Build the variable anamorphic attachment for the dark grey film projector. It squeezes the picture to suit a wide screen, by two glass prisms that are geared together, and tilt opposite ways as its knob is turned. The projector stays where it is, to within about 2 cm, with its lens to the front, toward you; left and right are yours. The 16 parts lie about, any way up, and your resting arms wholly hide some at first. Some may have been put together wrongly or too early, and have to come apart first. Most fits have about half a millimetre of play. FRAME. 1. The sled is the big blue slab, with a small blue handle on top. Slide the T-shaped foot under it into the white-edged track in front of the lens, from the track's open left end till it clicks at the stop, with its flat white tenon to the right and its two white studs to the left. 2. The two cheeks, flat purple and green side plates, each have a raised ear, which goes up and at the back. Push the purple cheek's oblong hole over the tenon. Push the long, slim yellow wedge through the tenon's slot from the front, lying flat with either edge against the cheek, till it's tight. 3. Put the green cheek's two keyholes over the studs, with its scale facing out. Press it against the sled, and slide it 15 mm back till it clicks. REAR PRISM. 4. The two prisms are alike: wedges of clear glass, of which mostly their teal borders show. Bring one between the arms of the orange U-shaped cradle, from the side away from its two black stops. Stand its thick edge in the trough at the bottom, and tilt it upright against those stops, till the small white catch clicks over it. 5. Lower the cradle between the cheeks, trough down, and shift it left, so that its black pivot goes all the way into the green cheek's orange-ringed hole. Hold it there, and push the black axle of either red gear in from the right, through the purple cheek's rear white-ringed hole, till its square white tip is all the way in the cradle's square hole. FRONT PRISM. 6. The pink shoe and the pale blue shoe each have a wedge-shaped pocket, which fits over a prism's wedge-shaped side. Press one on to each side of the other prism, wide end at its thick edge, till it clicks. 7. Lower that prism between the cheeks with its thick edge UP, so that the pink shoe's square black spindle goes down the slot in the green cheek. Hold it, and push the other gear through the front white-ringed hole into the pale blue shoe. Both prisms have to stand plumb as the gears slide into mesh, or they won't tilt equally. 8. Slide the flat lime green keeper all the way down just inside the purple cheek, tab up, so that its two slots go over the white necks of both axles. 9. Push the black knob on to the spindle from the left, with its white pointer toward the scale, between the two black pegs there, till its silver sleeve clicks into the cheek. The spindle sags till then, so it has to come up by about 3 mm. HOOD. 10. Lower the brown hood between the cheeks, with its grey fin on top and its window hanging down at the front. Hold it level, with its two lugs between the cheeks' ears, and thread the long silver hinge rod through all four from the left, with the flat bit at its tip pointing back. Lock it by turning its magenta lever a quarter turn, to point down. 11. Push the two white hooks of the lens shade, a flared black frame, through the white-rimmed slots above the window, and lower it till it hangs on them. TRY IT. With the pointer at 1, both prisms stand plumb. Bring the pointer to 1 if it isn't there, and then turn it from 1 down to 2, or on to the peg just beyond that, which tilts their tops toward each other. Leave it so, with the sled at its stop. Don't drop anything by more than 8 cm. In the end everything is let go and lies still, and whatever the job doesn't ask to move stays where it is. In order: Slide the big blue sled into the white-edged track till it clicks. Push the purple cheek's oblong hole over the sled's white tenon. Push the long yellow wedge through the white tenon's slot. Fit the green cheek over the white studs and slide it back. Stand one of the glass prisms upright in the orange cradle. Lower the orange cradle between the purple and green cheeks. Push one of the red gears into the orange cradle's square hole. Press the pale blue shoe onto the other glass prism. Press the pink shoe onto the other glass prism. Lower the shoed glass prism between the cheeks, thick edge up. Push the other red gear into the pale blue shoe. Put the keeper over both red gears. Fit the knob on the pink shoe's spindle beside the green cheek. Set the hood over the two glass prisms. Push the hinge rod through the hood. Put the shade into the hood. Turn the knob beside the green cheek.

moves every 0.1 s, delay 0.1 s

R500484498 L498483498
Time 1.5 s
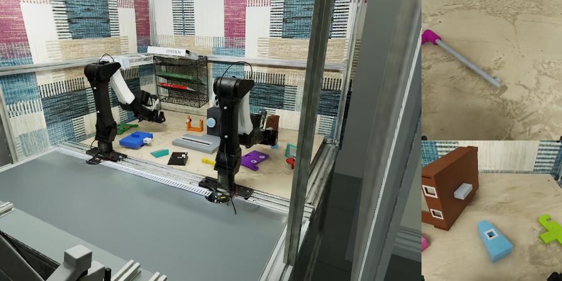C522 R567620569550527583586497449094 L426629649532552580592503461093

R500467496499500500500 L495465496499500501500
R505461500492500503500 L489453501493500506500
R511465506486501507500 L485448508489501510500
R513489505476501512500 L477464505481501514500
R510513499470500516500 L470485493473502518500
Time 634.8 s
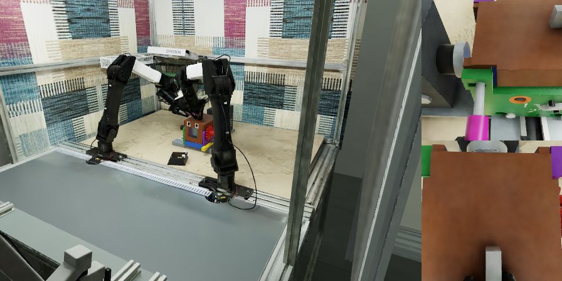C522 R489607584524587543587500451024 L476612613575554461452503412037

L505499498496503498490
L505499498496503498490
L504499498497503497490
L504500497497503497490
L503500497498502496490
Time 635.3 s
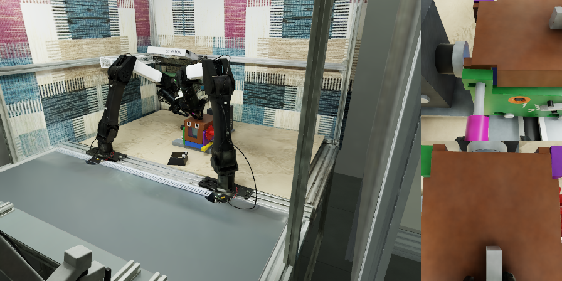C522 R489607584524587543587500451024 L477612613574554460452500412037

L503499497498502496490
L502499497498502497490
L502499497498501497490
L501499497498501497490
L501499497498501498490
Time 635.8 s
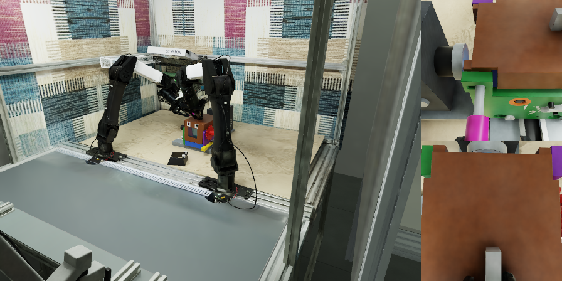C522 R489607583524587543587500451024 L477612612574553459451501413037

L501498498497501498490
L501498498497501498490
L500498498498501498490
L500498498
L499498498
L499498498
L501498497
L502498496
L503498495
L504498495
L504498495
L504498495
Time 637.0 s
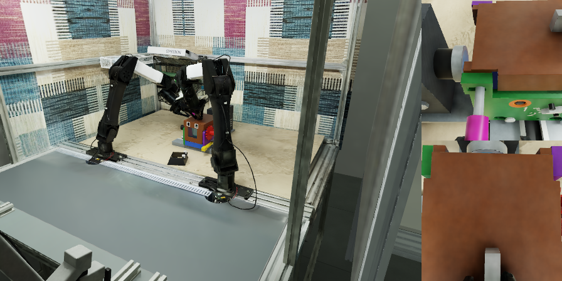C522 R489607583524587543587500451024 L478613612574552458450501413037

L504498495
L503497495
L503497496
L502497496
L501497496
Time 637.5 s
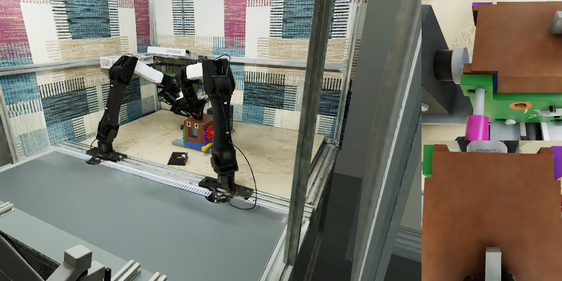C522 R489607583524587543587500451024 L478613612574552458450501413037

L501497496
L501497496
L501497496
L501497496
L501497497
L501497496
L501497496
L501497497
L499498498
L497498499499499499490
L498500498503500497490
L499501497508500494490
L498499500503499499490
L497497504497499504490
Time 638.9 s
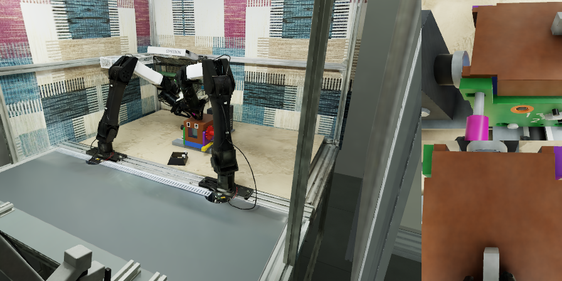C522 R489607583524587543587500451024 L479613612577549459450505413037

L497496504491499508490
L498495505488499509490
L497496502496499504490
L497496500504500499490
L496497499510500495490
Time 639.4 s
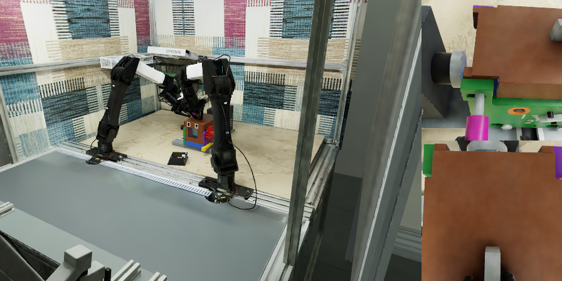C522 R489607583524587543587500451024 L480613611574550455450496414037

L495497499514499494490
L495496501510499497490
L496495501504499501490
L496495500498499504490
L497495500496499505490
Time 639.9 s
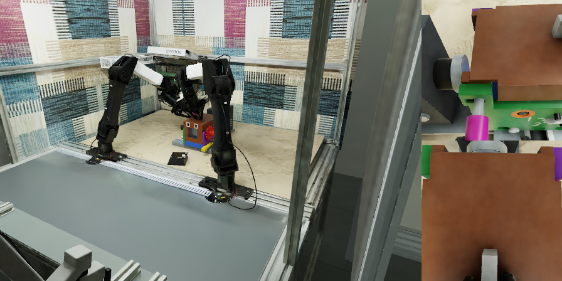C522 R489607583524587543587500451024 L480613611577548458450506414037

L497495500496499505490
L497495500497499504490
L497496500498500503490
L497496500499500503490
L497496500499500503490
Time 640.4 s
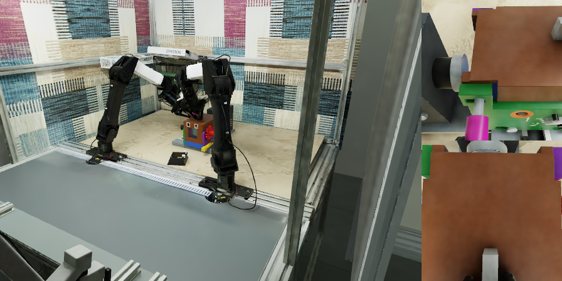C522 R489607583524587543587500451024 L480613611576549457450503414037

L497496500
L497496500
L498497500
L498497500
L498497500
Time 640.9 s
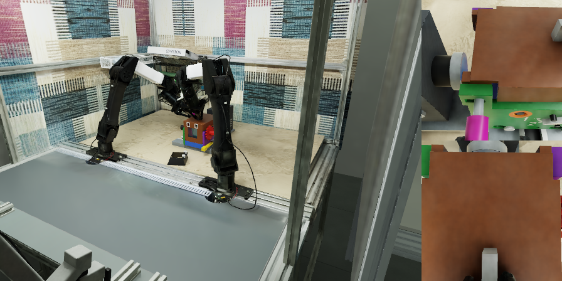C522 R489607583524587543587500451024 L480613611575550457450500413037

L498497500
L498497499
L498497500
L498497500
L498497499
L498497500
L500497499
L502497498
L504497497
L506497496
L507497495
L509497494
L508497495
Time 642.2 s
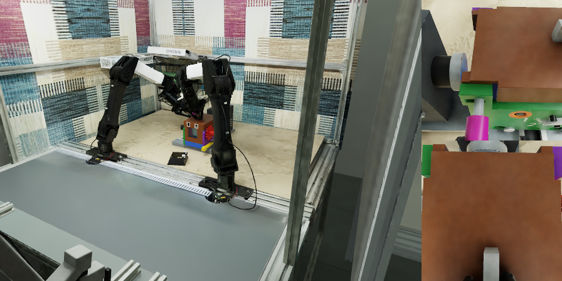C522 R489607583524587543587500451024 L480613611575550457450499413037

L508497495
L507497495
L507497495
L507497495
L506497495
L506497495
L506497495
L506497495
L506497495
L506497495
L506497495
L506497495
L502497498501500499490
L498498501
L498498501
L499499499506500497490
L500500498510500494490
L499499500505500497490
L499498502499499501490
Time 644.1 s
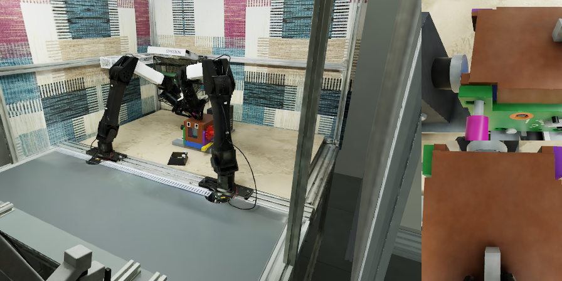C522 R489607584524587543587500451024 L481613611576550458450503413037

L499497503493499505490
L500496503489500507490
L500497501496500502490
L500497499505500496490
L499498498511500492490
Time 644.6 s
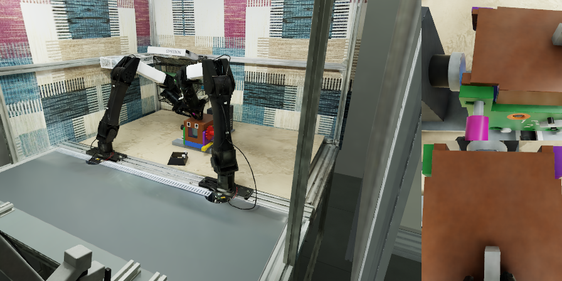C522 R489607584524587543587500451024 L481613611573551455450494413037

L499498498514500491490
L500498499509500494490
L501497499503500498490
L502497498499500501490
L503497497497500502490
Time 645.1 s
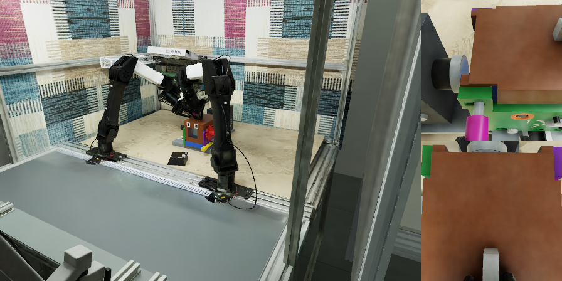C522 R489607583524587543587500451024 L481613610576551459450504413037

L503496498497500501490
L503497498
L502497498
L502497498
L503497498
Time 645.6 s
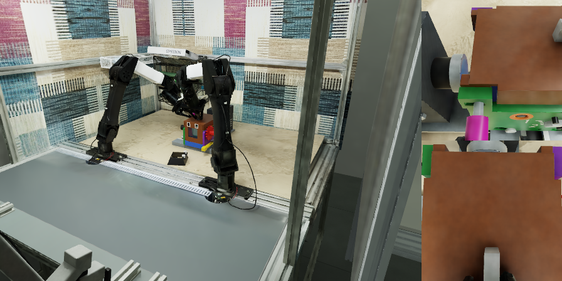C522 R489607584524587543587500451024 L481613610575552458450501413037

L502497498
L503497498
L503497498
L503497498
L502497498
L503497498
L503497498
L503497498
L501497499
L499498500499499499490
L500499499503500497490
L501500498508500494490
L500500500503500497490
L499499502497499501490
L499497503491499505490
L500496504488499507490
L500496501495499502490
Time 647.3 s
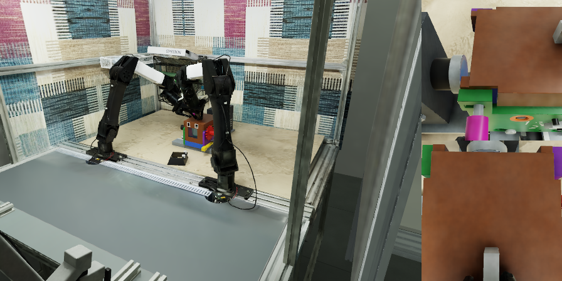C522 R489607584524587543587500451024 L481613610574552457450499413037

L499497499504500496490
L499497499510500492490
L498498498513499491490
L500497499509499494490
L501497499503500498490
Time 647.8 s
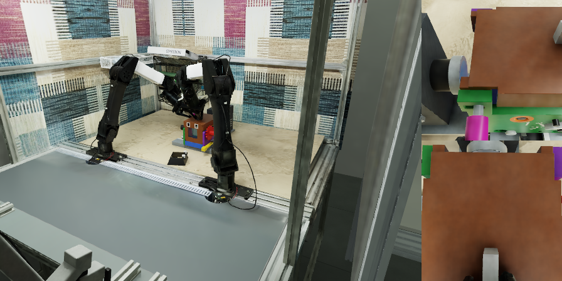C522 R489607584524587543587500451024 L481613610575551458450503413037

L501496498498500501490
L502496498496500502490
L503496498496500501490
L502497498497500500490
L502497498
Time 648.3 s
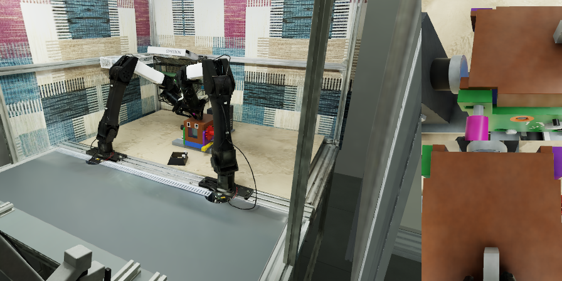C522 R489607584524587543587500451024 L481613610575552458450502413037

L502497498
L502497498
L502497498
L502497498
L502497498
L502497498
L502497498
L502497498
L502497498
L502497498
L500497499
L499498500499499499490
L500499499503500496490
L501501498508500494490
L500501500502500497490
L498499503497499501490
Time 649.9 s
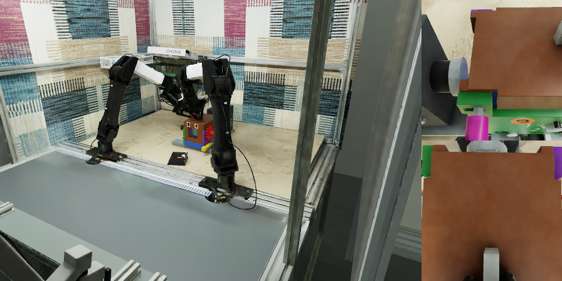C522 R489607584524587543587500451024 L482613610576551459450504413037

L499497504491499505490
L499496505488499507490
L499497502495500502490
L498497500504500496490
L498497499511500492490
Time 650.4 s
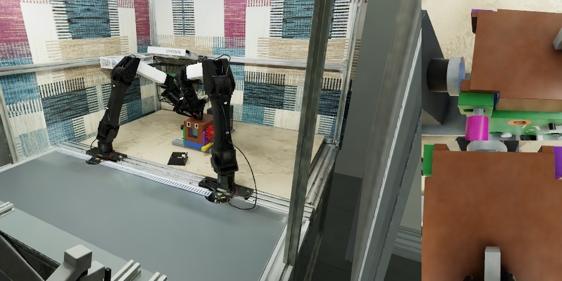C522 R489607584524587543587500451024 L482613610573552455450494413037

L497498498514500491490
L499497499509500494490
L500497499504500497490
L500496498499500500490
L501497498497500501490
